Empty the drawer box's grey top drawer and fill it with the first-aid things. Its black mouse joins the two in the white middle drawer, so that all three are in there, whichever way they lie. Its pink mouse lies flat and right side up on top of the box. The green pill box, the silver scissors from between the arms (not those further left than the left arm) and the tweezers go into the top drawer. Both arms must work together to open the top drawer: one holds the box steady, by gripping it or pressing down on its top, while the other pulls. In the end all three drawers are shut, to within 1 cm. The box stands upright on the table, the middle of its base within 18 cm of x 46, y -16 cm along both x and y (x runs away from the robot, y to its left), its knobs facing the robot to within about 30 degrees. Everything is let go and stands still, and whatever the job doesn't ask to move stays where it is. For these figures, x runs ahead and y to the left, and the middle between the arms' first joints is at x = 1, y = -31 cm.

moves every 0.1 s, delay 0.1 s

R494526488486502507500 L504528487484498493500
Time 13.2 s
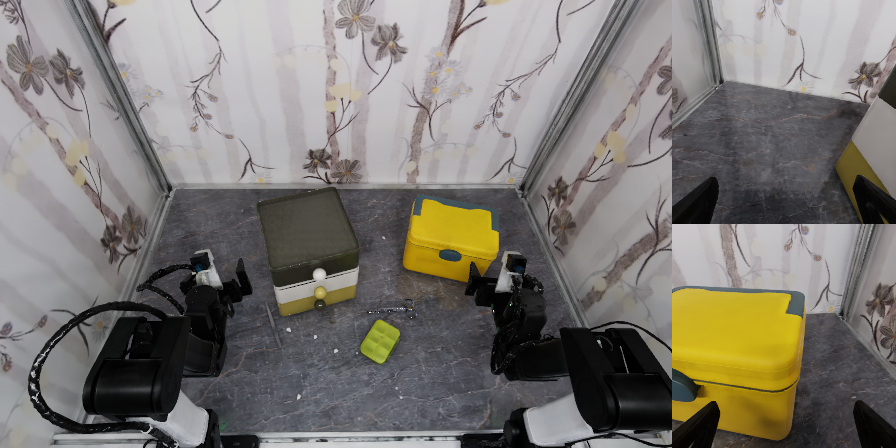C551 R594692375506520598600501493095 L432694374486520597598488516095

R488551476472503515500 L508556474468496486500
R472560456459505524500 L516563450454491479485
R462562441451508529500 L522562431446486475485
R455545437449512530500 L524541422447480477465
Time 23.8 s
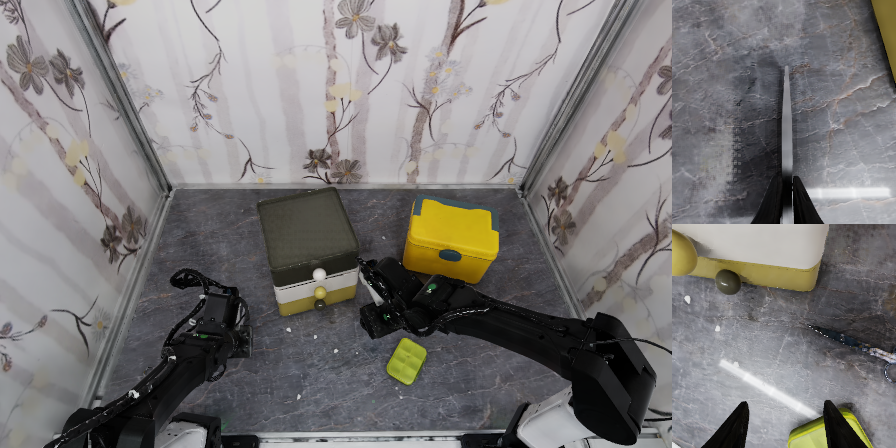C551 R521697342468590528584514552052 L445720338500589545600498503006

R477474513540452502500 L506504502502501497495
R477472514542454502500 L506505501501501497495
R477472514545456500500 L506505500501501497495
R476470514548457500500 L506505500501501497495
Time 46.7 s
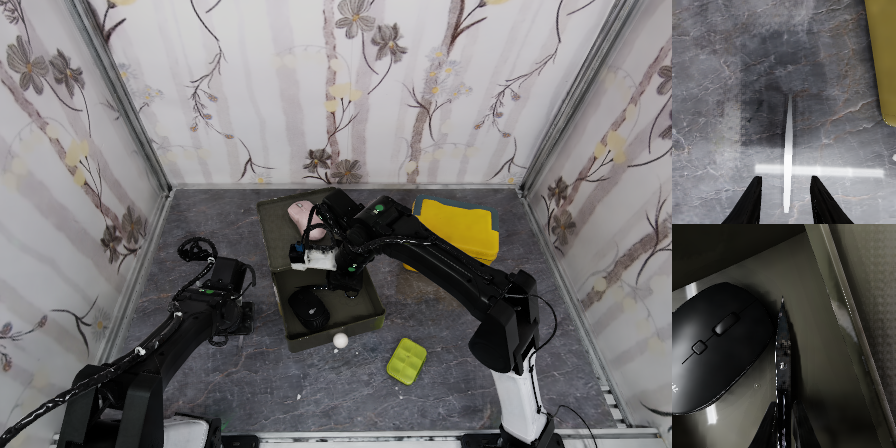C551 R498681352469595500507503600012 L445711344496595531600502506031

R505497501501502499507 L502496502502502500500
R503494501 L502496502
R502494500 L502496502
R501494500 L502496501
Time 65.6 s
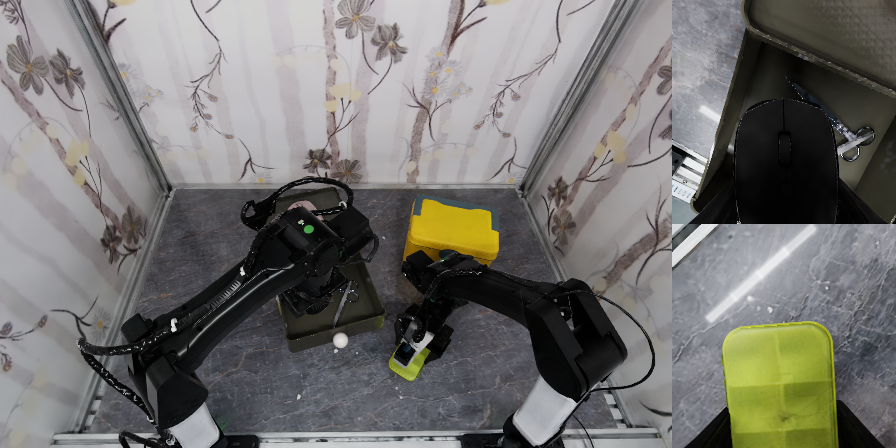C551 R544713329480594471422502562067 L489666338492598520578493562060

L501502501
L501502501
R504491492497503497490 L497496499500510499490
R507482484493506494490 L494490497500519498490
R508459478493513490490 L478479492502534497490
R508438475494518488490 L462468488503545496490
R504423476497524487490 L446480484501553499490
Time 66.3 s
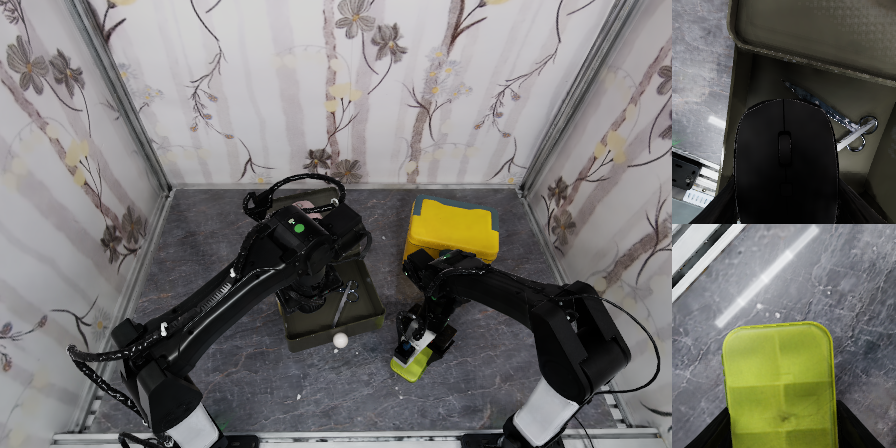C551 R545708327481593469426507567067 L485663338496598522589493545060

R503419476498528486490 L442499483497559504490
R498423478499533486490 L446526486493562508490
R493426481500537487490 L453538493492563507490
R479431488502540493490 L457539498498560503490
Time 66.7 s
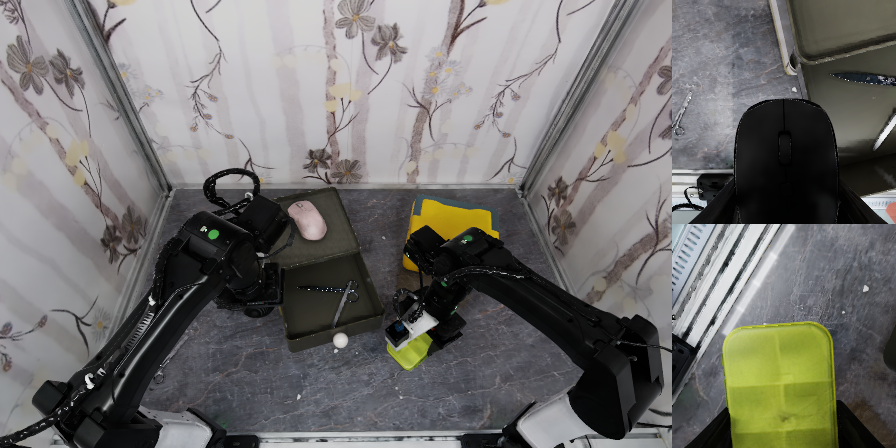C551 R541681324480596479445507583067 L463662333501598517600499500060

R468434495505542498490 L458534501506556498490
R449450506505541501490 L463525500510545495490
R434466517503540503490 L468519500511536495490
R426494531500536504490 L478514501509522495490
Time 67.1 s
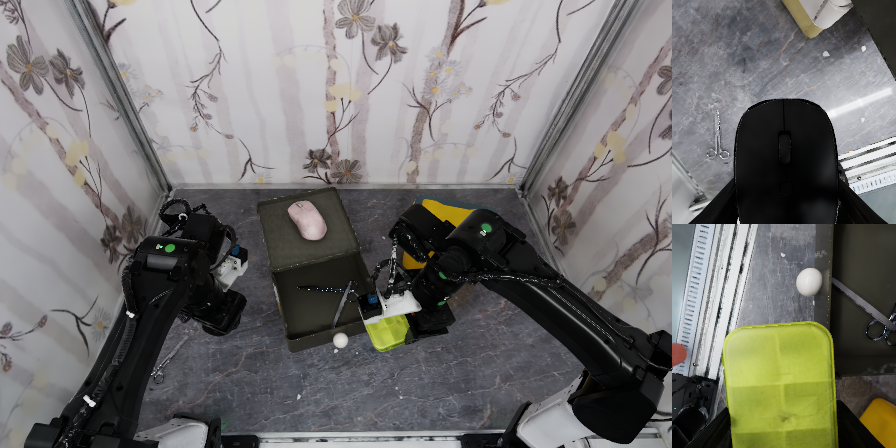C551 R527659322472596494475499597067 L445674329504599512591501459060

R425510541499534505490 L484512501506510495490
R435516543500528506490 L495506503505506495490
R441512542502523508490 L502502505505504495490
R452508536504517508490 L507501505505503495490
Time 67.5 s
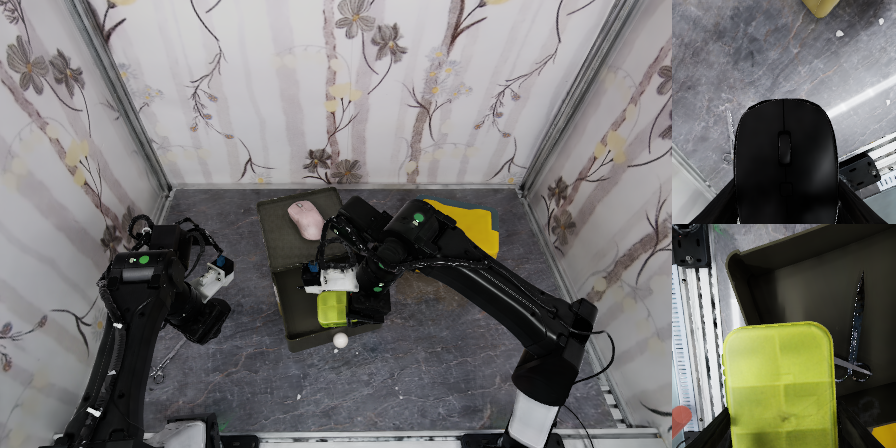C551 R506663332471596498503503600067 L437678327505599513587502450060

R458504532504513508490 L507501505504502495490
R463506529505510509490 L507501504504501495490
R466509528506507509490 L507500504504500495490
R474517521506505507490 L506500504504500496490
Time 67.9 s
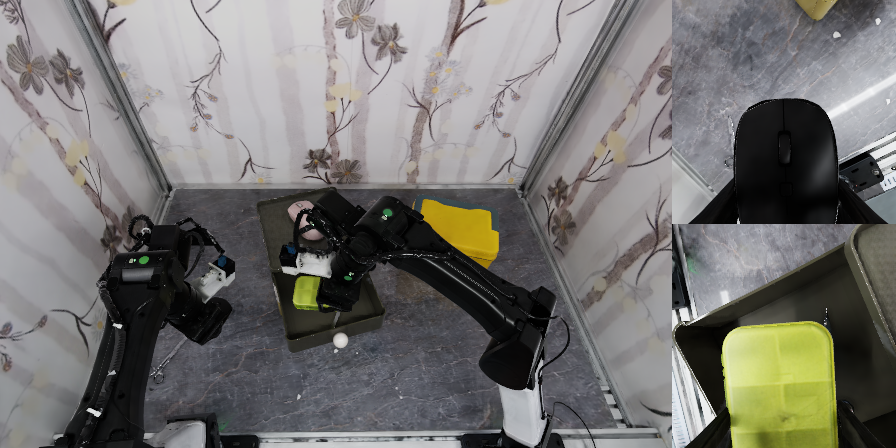C551 R495666340466594502515503599067 L438678328507599514585501448060

R480525517506503506490 L504499503503500497490
R488532511504502503490 L502500502
R492527508504501503490
R493512507505501504490
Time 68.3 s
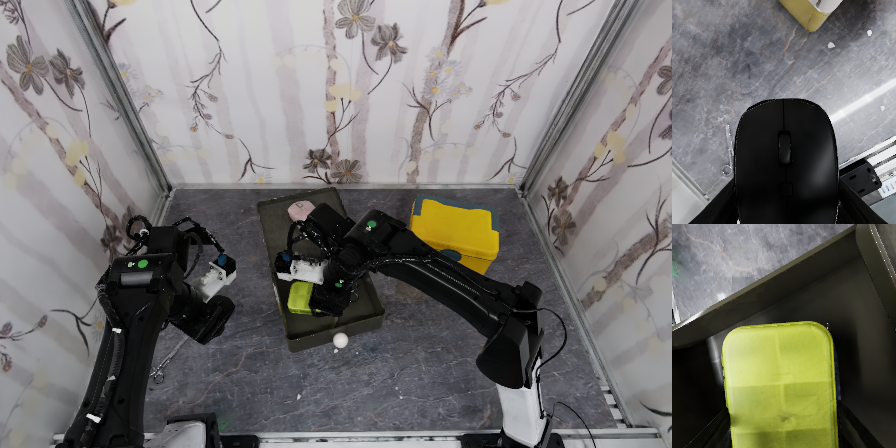C551 R492678341467594501517505598067 L439678329510598517585500448060

R495504506506501505490
R496497505506501505490
R498497503505501503490
R498496503504501502490
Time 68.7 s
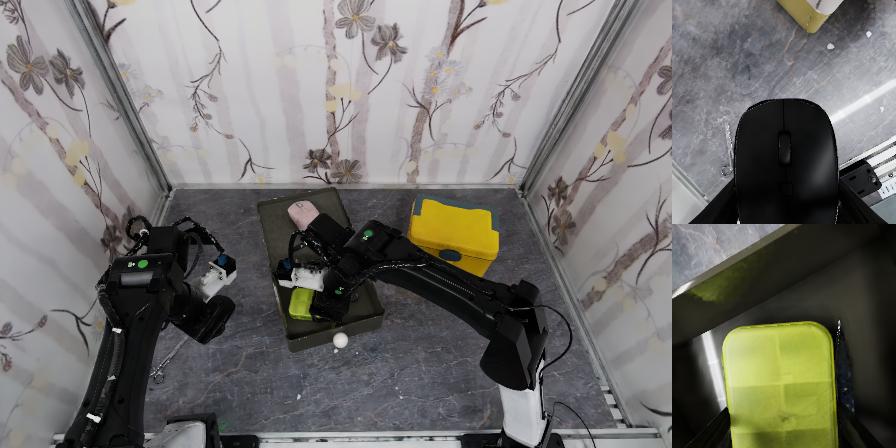C551 R492682341467594501517504598067 L439678329510598517585500448060

R498496503504501502490
R498496503504501502490
R498496503504501502490
R498496503504501502514
R499496503504501502509
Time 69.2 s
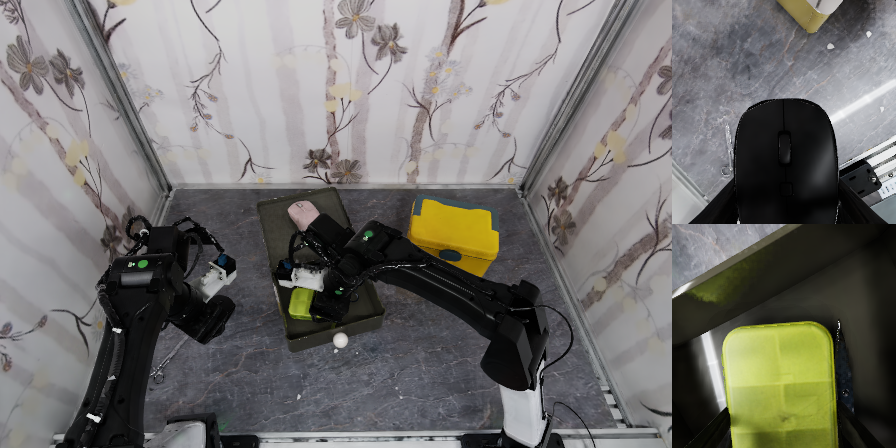C551 R492683342466594502517504598068 L439678329510598517585500448060

R498495503503501501506
R497494503503501502500
R497494502
R497494501
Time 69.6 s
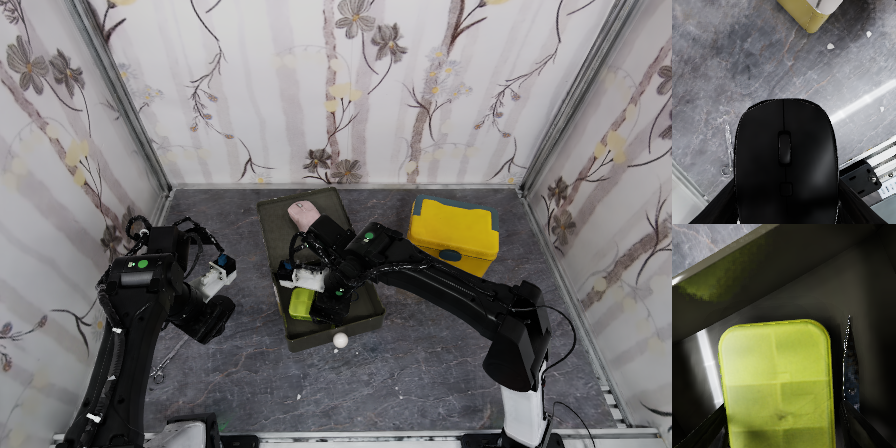C551 R492683342467594504518502598075 L439678329510598517585500448060

R498496500
R508493493497500496500
R517489487493500492500
R509467495498497495500
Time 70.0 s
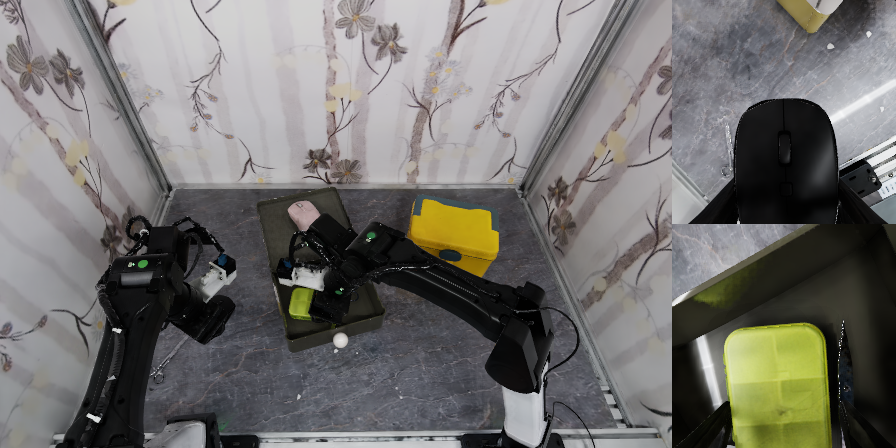C551 R492680342466594505518501598075 L439678329510598517585500448060

R499450504504495500500
R491443507522483508492
R491448503537473512492
R503466488546468510477
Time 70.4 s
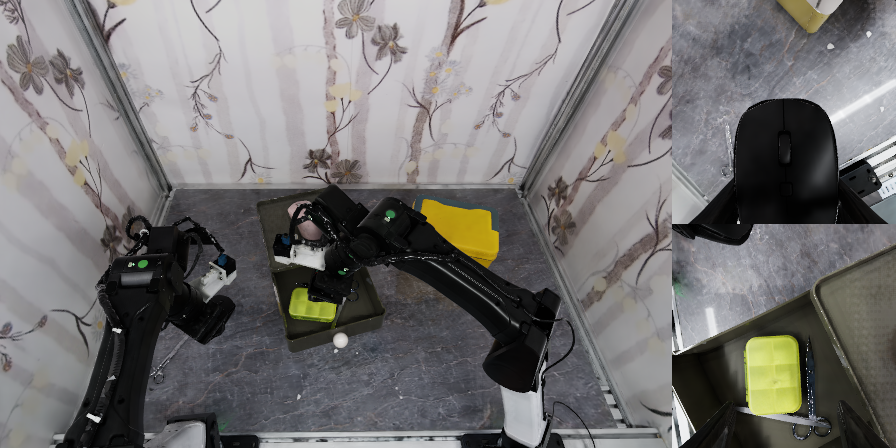C551 R491661343458589514512490599070 L439678329510598517585500448060

R506463481553467513481
R509468479557469514474
R507474480559472514483
R507485482560477512474
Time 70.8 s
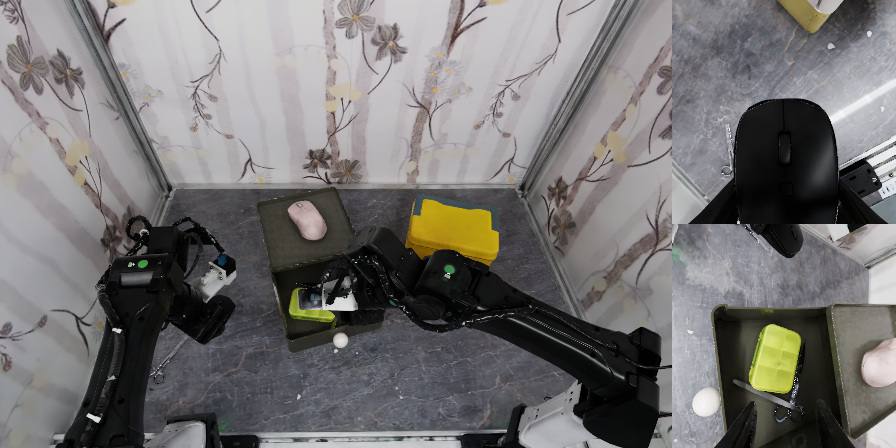C551 R499655331441573534484448584037 L439678329510598517585500448060

R508489483561481512482
R510491482561485514477
R513489481562488517485
R514499486556491516500
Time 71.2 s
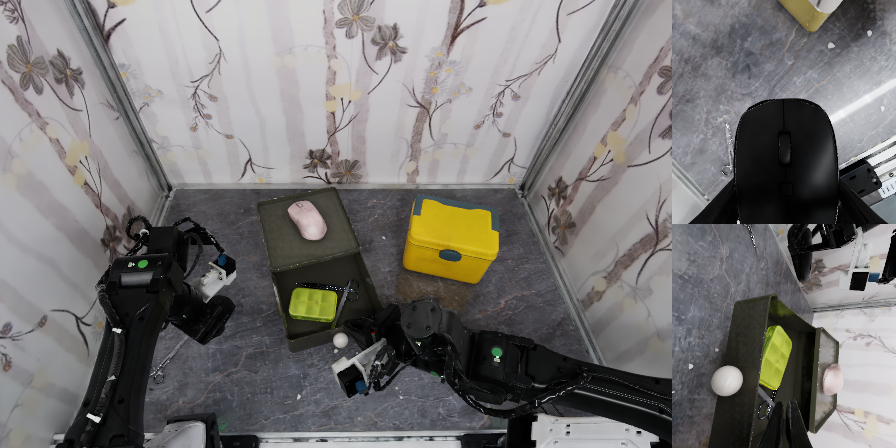C551 R507662319424544548474412540002 L439678329510598517585500448060

R515508493551494514500
R513524508533498505500
R511536516518501496500
R504516515510501498500
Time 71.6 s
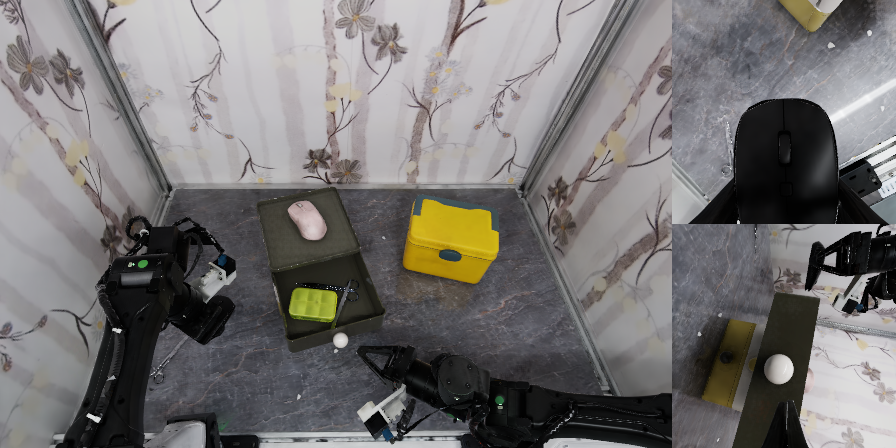C551 R513676316418521553476403500000 L439678329510598517585500448060

R500503510506500500500
R497494503505499502500
R497495501503499502500
R498498502
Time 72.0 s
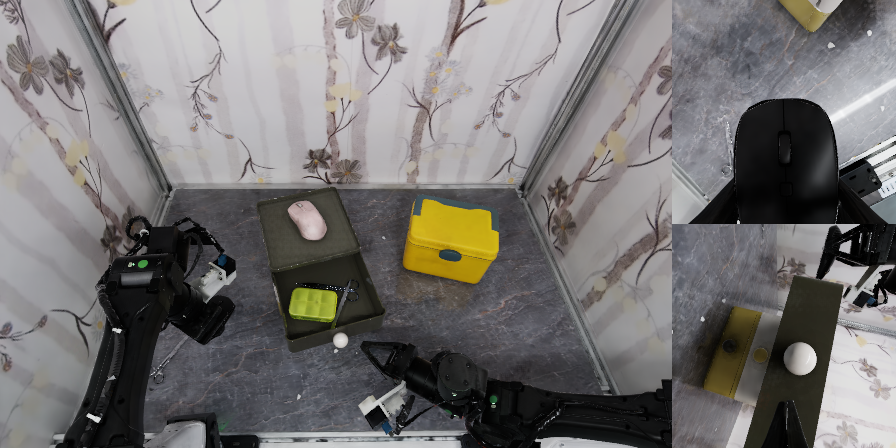C551 R515679319420519556474403496000 L439678329510598517585500448060

R498500501
R498502501
R499502501
R500502501
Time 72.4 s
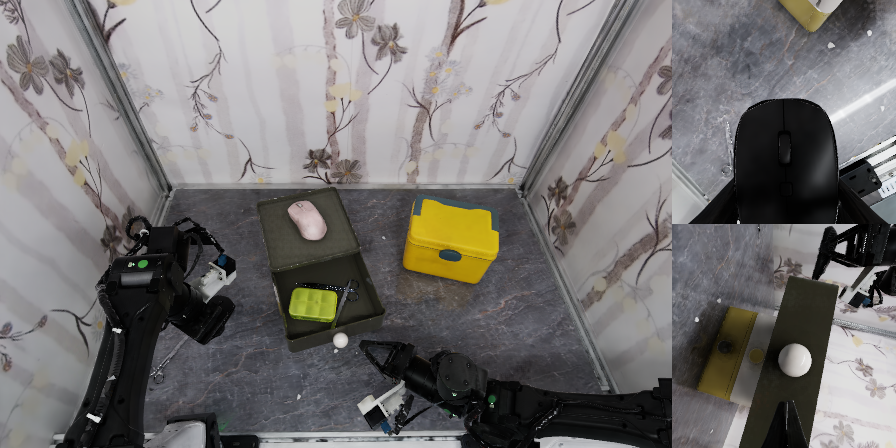C551 R514678319419518556475403495000 L439678329510598517585500448060

hold
R501502500
R501502500
hold
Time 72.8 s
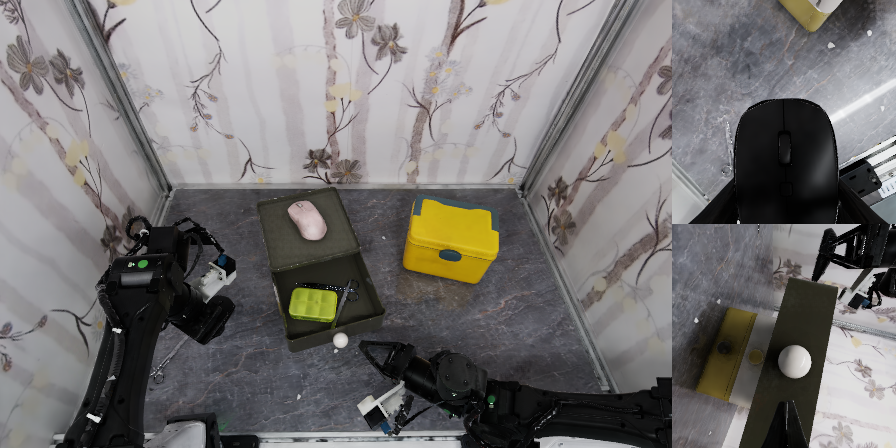C551 R514679319419517556475403494000 L439678329510598517585500448060

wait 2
R497498505500498501500
R493494510501497502500
R490492515501497502500
R487487516502496504500
R483481523503495505500
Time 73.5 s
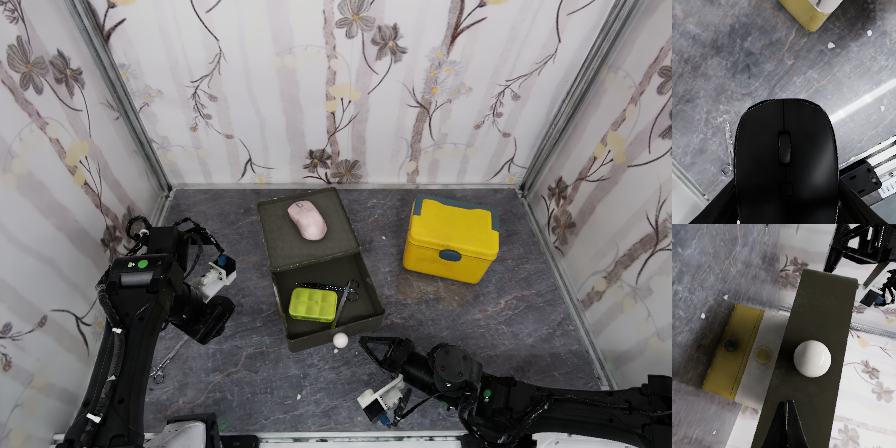C551 R514682323419520555473404496000 L439678329510598517585500448060

R480478529504495506500
R478480538504495505500
R477481544504496505500
R477483548503497504500
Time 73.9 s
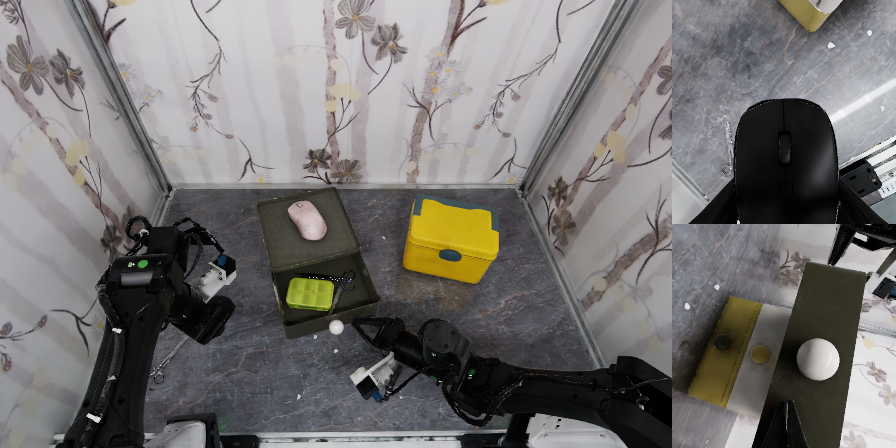C551 R510682334419521554473404496000 L439678329510598517585500448060

R478484549503498503500
R479485549503498503500
R480486549503499503500
R483487541503499503500
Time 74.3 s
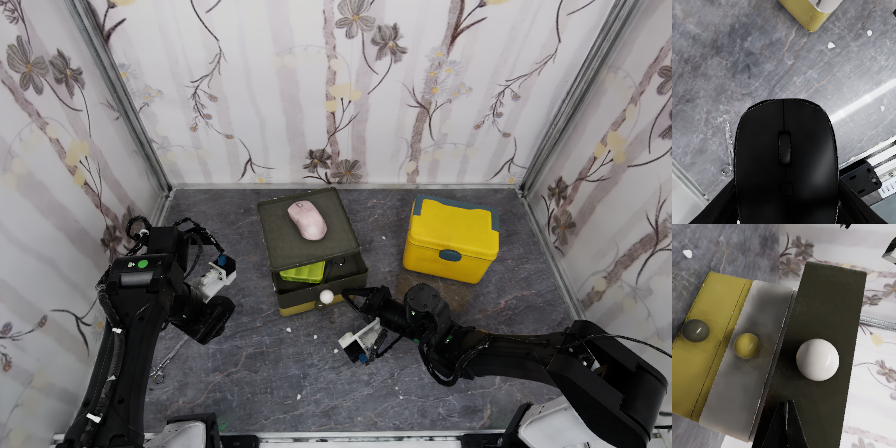C551 R505682351419521555472404497000 L439678329510598517585500448060

R487487532503500503500
R490487522503500503500
R491487518503500502500
R493488514503500502500
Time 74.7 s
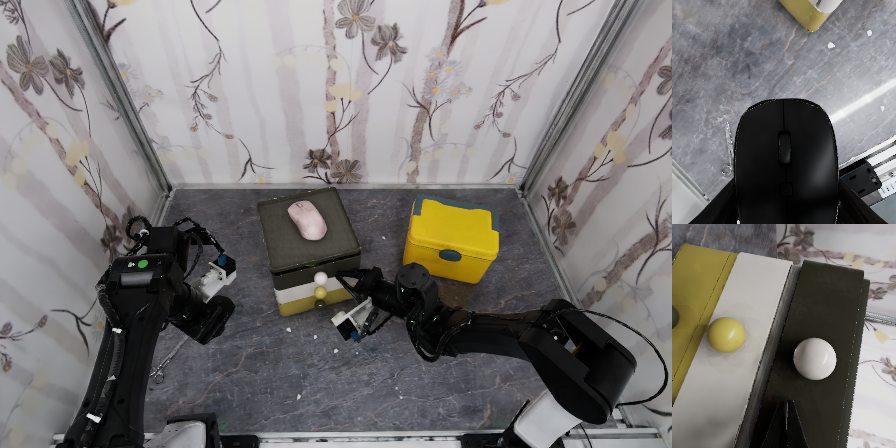C551 R502681360419521555473404497000 L439678329510598517585500448060

R494489512503500502500
R495491509
R496492507
R500486502504503503500
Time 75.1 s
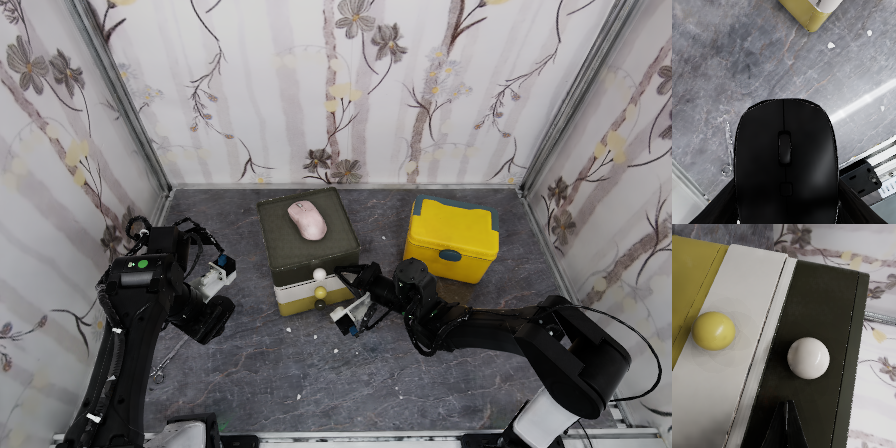C551 R501680362419520555474404496000 L439678329510598517585500448060

R503480497506506505500
R508484487509511508521
R513488479511516511521
R504507476508517510540
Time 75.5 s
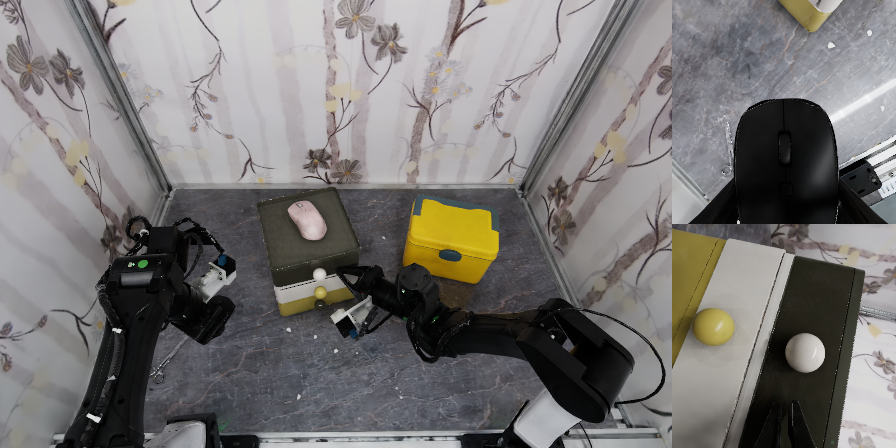C551 R503680359421516560475403493014 L439678329510598517585500448060

R497519482506518509530
R492530487502512504517
R493540487497507499500
R498521494498505500500
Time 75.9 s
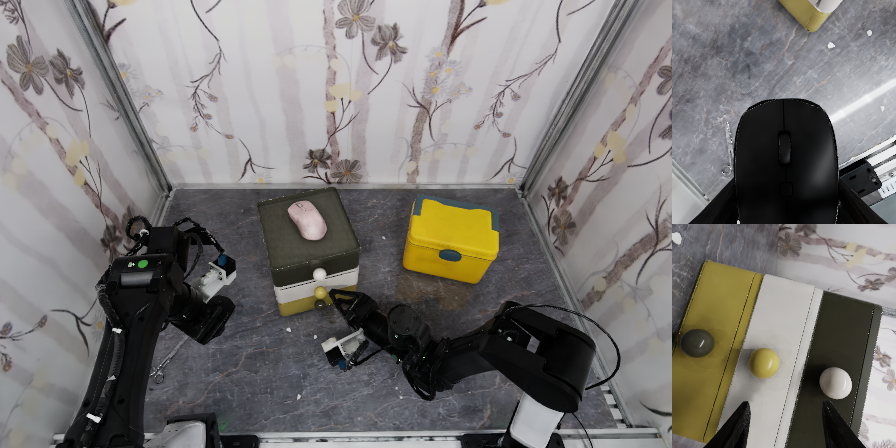C551 R500692350427514567475404492050 L439678329510598517585500448060

R499504498499504502500
R500496501500503504500
R500496501500502503500
R499497500500502503500
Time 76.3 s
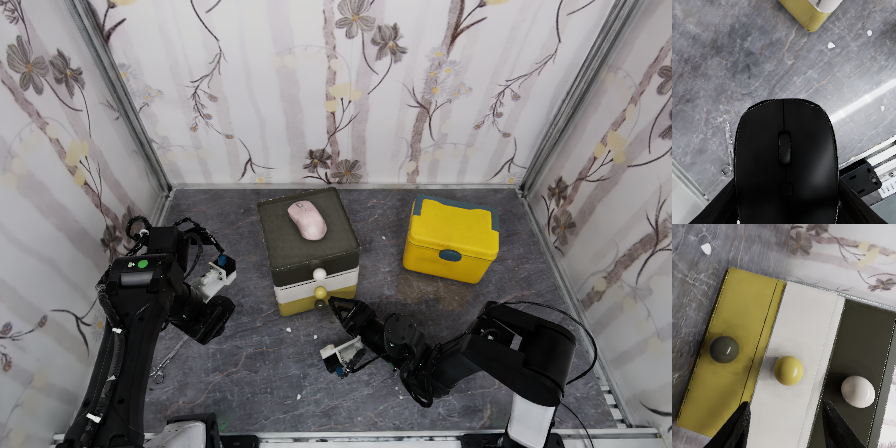C551 R500696349429515568473404493050 L439678329510598517585500448060

hold
hold
R499502499
R499502500
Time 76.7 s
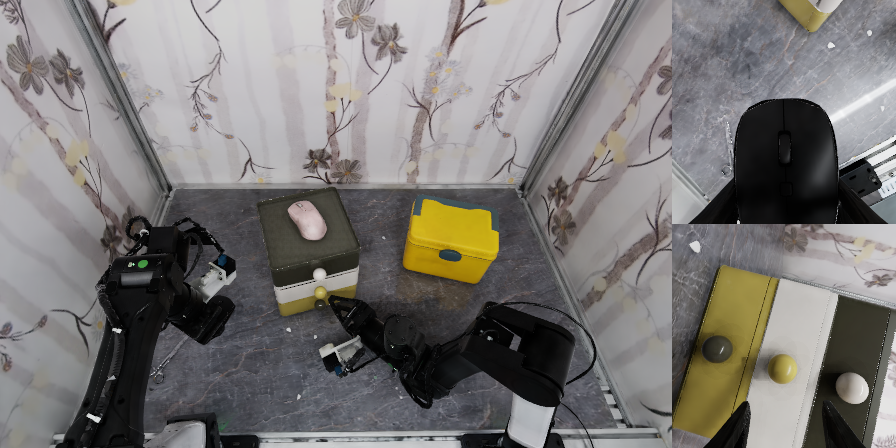C551 R500695349429513569475403494050 L439678329510598517585500448060

hold
hold
hold
R496501504
R492502508
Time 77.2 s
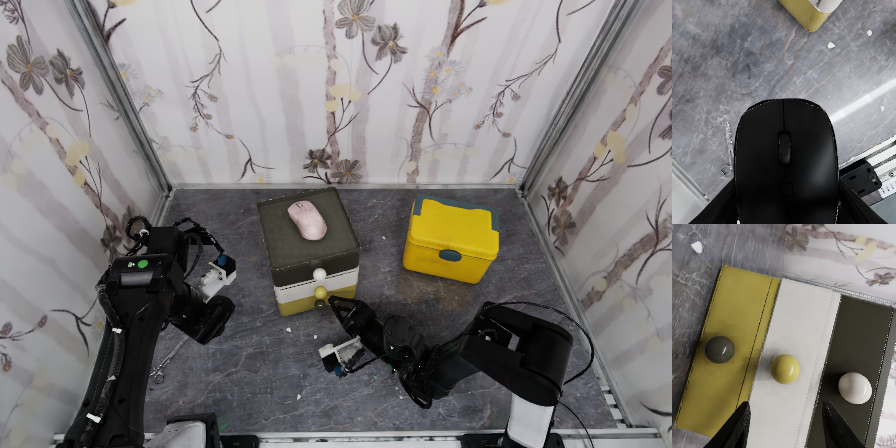C551 R500695349430514570475403494050 L439678329510598517585500448060

R486503514
R483501519
R483500520
R485501519
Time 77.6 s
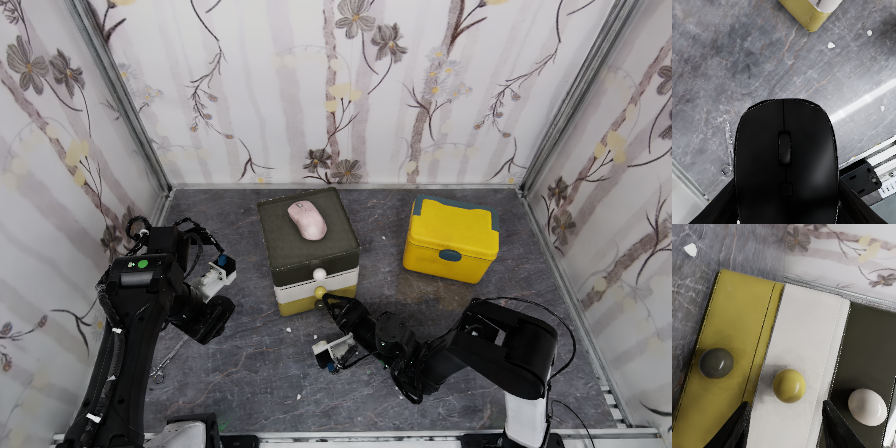C551 R496697352430513570476403494050 L439678329510598517585500448060

R487500516
R488501514
R492502510
R496503507
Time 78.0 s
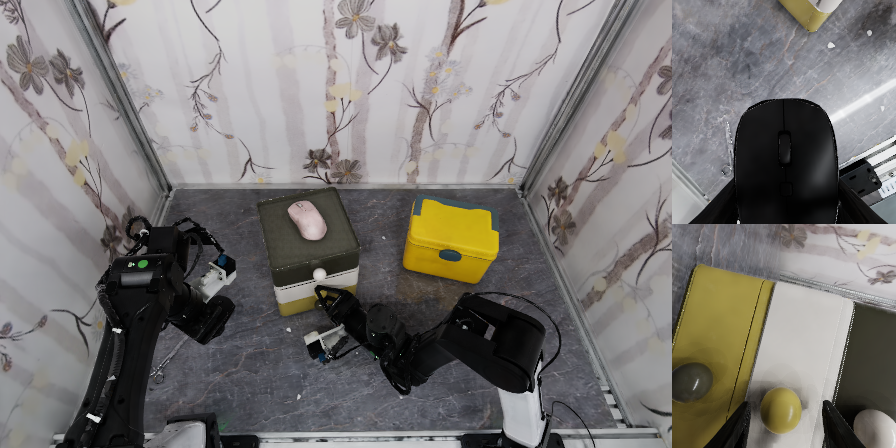C551 R492696356430512570477403493050 L439678329510598517585500448060

R499504504
R499503503
R499503503
R499502503
